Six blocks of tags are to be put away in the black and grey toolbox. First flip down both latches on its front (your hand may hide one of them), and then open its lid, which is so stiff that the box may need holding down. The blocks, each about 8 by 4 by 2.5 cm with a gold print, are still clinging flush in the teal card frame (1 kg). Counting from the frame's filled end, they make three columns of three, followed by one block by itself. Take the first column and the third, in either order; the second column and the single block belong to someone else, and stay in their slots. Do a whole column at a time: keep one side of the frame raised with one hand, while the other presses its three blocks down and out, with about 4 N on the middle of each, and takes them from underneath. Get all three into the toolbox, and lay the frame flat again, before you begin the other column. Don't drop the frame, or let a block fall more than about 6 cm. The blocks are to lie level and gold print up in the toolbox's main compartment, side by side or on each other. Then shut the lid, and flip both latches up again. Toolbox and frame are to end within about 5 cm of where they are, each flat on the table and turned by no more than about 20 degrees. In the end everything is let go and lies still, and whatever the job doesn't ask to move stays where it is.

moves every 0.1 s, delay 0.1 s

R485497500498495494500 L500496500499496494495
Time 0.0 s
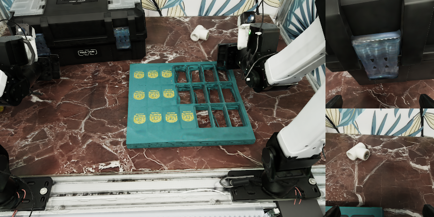C551 R556615403497538593600493507091 L408620394482540590598513514092

R470493501497490488500 L500492500499491487495
R473491502498491488500 L499491501499491488500
R471483505500490485491 L499485502501489485500
R470480506499490483491 L500487501499487482500
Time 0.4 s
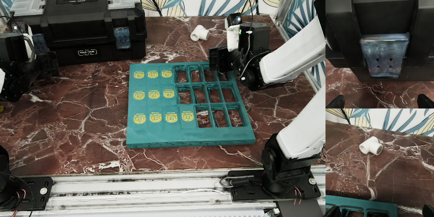C551 R548617402491542590598486516089 L407619393480543588598505520087

R475483505500492486495 L500490500499489486500
R472482505499491484495 L500488500499488484492
R472485504498491482495 L499490498498487482492
R476486504499492485500 L499491499499489486495
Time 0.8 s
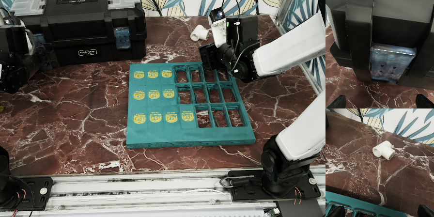C551 R539614402487546588592473528080 L407617393478546586595491530082

R473484504499491484495 L500488499499488484495
R471487503498490482495 L500488499499487482495
R475488503498492485500 L500489499499489486500
R471487504498491484495 L500487499499488485500
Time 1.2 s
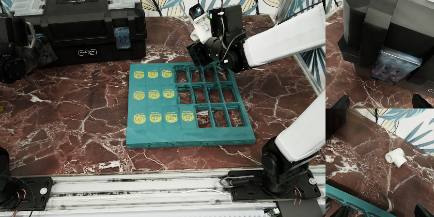C551 R528610402483549585583461539074 L407614393476551583589477540075

R471492503496490481495 L500488498498487483500
R476495502496492484500 L500490498499489486500
R473493502497491483495 L499487498500488484492
R471493501496490481495 L499488497499486483492
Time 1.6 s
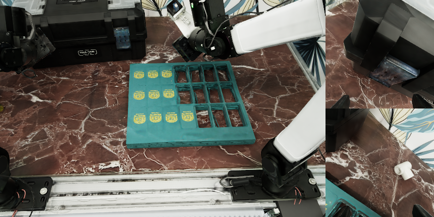C551 R518607403481553582572451549069 L407611394475556579580465549073

R476495502497492484500 L500488498499489486495
R472492502497490483495 L500485499499488485495
R471493501496490481495 L500486497499487483495
R476494502497492484500 L500489497499489486500
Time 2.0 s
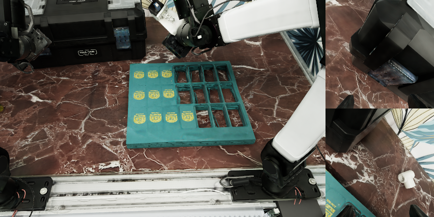C551 R509605403481559579558442557062 L407609393475560576568455558064

R472492501497490483495 L501487497499488484500
R472493500496489481495 L501487497498487482500
R476495501496491484500 L501488498499490485500
R472493500496490483495 L501488498499489484492
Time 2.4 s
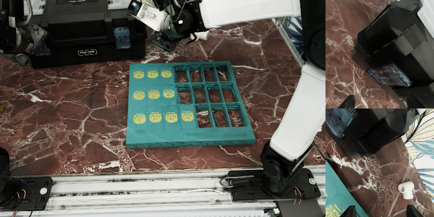C551 R499602403481564575542437565056 L407606393475564573554447565063

R472494498495489480495 L501490495498488482492
R477496499497491484500 L500490497498490485495
R473495498496490483495 L500488498499489483495
R473497497495489480500 L500489496498487481495
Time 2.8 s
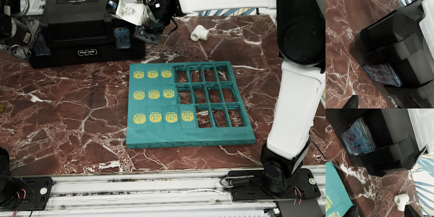C551 R489600403481568571525434571051 L408603393478568570539440570054

R478496500496491483500 L501492496498490485500
R474495497496489482495 L501491497497489483500
R476497495495488479495 L502493495496488481500
R479497498496491483500 L501493496496489484500
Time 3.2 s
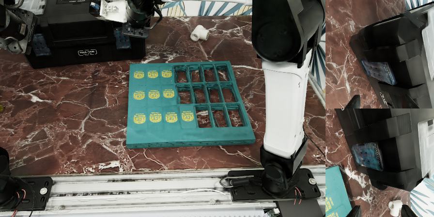C551 R479597404484573567508434574044 L408600393481571568521436574051

R484510499497492485500 L502495497497490485492
R493521499496494486500 L502499497496491486492
R493524504497495487500 L501500498496491486495
R491521505498496490500 L501498499497492488500
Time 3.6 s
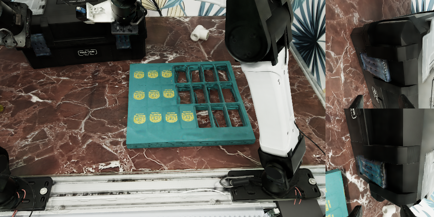C551 R473599404487576563494436576043 L408598393485574565505435575043

R494510503500497493500 L501503501498493490500
R496502501501498496500 L500507502498495492500
R498497500501499497500 L499510503498496494500
R497496500 L499510504498497495500
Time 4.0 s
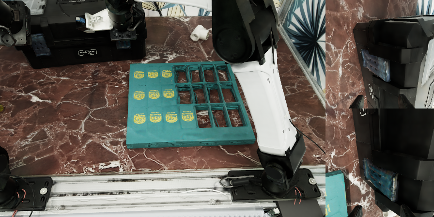C551 R472604405490578561488438577043 L408598393488576564495436576043

R497496500 L500509504499497495500
R497498500 L499510505499497496500
R498501499 L499510504499497496500
R500503499 L499508503499498497500
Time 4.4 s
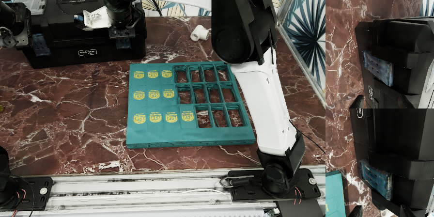C551 R471603405490578562488437577043 L408600394489577563490437577042

R501502500 L499506501
L499505500
R500498501 L499505500
L499505499
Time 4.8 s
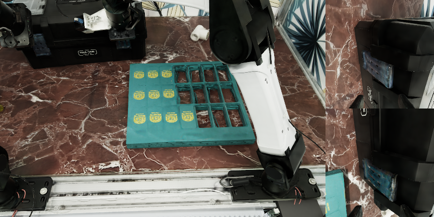C551 R471604405491578562486438577043 L408601395489577563489436576042

L499505499
L500505499
L500505499
L500503499
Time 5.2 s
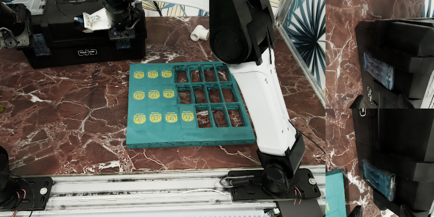C551 R471603405491578562487437577043 L408602395490578562488437577042

hold
hold
hold
R499502510 L499501511501501500500
R497504520500501501500 L498502523502502500500
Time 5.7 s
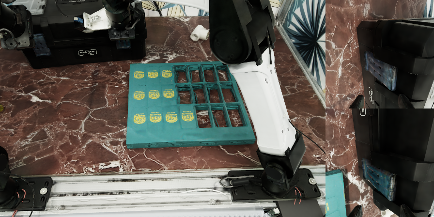C551 R471603405491578562487437577043 L408603395490578562488437577042

R497509521501501501500 L498506523503502500500
R499515515500501501500 L499503521504502501500
R502518508 L501500513505502501500
R500518505 L501503509504502501500
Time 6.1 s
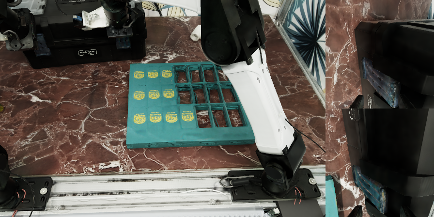C551 R469605410491577563487436576043 L407607399491579561487438578042

R500522503 L500510505503502501500
R500524502500501502500 L500515502
R500522497 L501515496
R500520492501501503500 L501515490
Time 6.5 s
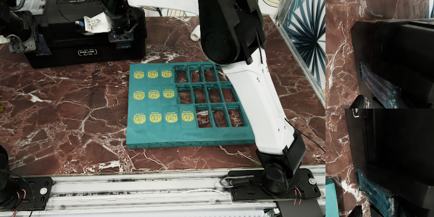C551 R469610410492577563487436576043 L407610401491577564487436575042

R501515487503502504500 L502513485501501502500
R501506483505502505500 L503507482503501502500
R496494482511502508500 L503497486512501503500
R492484485517503512500 L501490491520500503500
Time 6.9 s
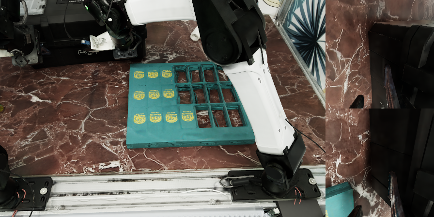C551 R472621405495578562485438577043 L407617395491578562487437576042

R492487489523503513500 L502493495526500504500
R494494491525503512500 L502495500530500505500
R497503495521502510500 L501504504524500505500
R498507499517501508500 L499509507518499505500
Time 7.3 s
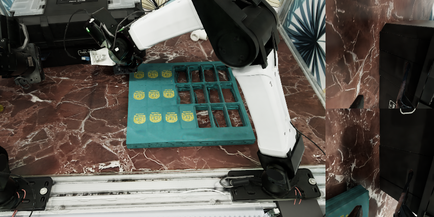C551 R471625399491568573488426567043 L408623388490567574488426566042

R497500503513501507500 L499505512513499504500
R501512500507500503500 L503497511506498504500
R504525497502500499500 L507494506498497503500
R505525496 L520488508499498503500
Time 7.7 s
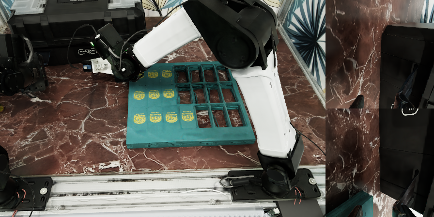C551 R471627399488558580492419558043 L408627389487559580489419558042

R505524495 L529482513503498502500
R507523494497499497500 L528481513506497502500
R507524493496498496500 L523475517513496502509
R507524492496498496500 L518470520519496502509
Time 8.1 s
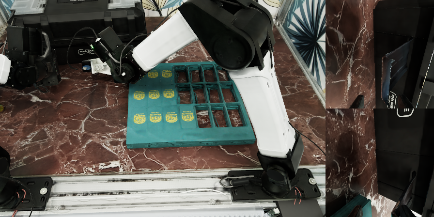C551 R470627400488555583494416555043 L417624392488558581491419557042

R507523492495498496500 L512471519518497502505
R507523492495499496500 L508465520522497502514
R508522492494499495500 L503463519524497502514
R508522493494499495500 L503468515521498503507
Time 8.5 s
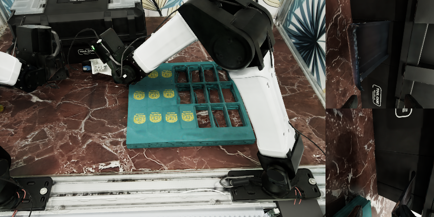C551 R470627400487553584495416553043 L422618397486545588491410544061

R508522492494499495500 L503470512520499504514
R508522492494499495500 L503470511519499504514
R508522492494499495500 L503471510518500504507
R508522492494499495500 L503474508516500503500
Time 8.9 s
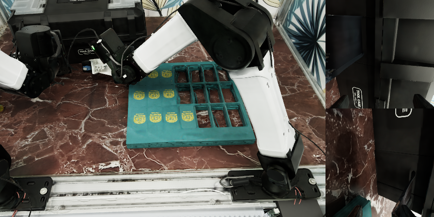C551 R470627400487553584495415553043 L422612401484530594493404529077

R508522492494499495500 L503476506513500503500
R508522492494499495500 L504482507511500503514
R508522492494499495500 L506487507510501504514
R508522492494499495500 L508492508509502505507
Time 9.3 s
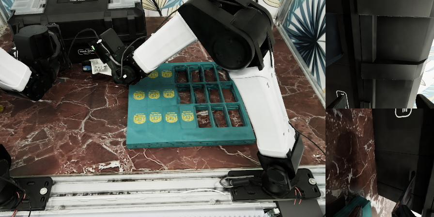C551 R470627400487553584495415553043 L422608403484520597494402519083

R508522492494499495500 L508491508509502505500
R508522492494499495500 L507487506509501504500
R508522492494499495500 L506484505508501502500
R508522492494499495500 L506484504507501502500
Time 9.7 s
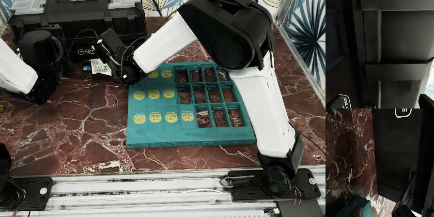C551 R470627400487553584495415553043 L423611404484516597498401516090

R508522492494499495500 L505486503505501501500
R508522492494499494500 L504489503504501502500
R508522492494499494500 L504490503503501502500
R508522492494499494500 L504491503503500501500
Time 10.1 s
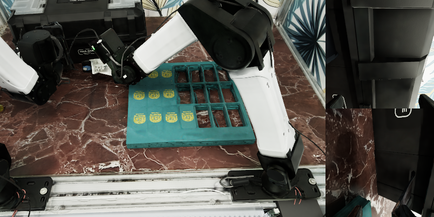C551 R470627400487553584495415553043 L423609404485513598498401513090

R508522492494499494500 L503493503
R508522492494499494500 L501495501
R508522492494499494500 L499498500
R508522492494499494500
